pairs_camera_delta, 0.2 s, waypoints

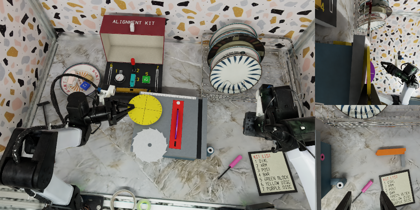R 300 58 716, 6 1 100, 99 12 -6, 40. L -96 9 824, 95 -20 22, 10 -50 -86, 4. Camera 887, 1 -43 -90

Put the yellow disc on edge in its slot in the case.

R: position x=-128 y=+0 z=+2 rotation rx=+11.6 ry=+3.1 rz=+7.0 grip=+18 | L: position x=-18 y=-66 z=-10 rotation rx=-1.1 ry=-19.7 rz=-6.2 grip=-4
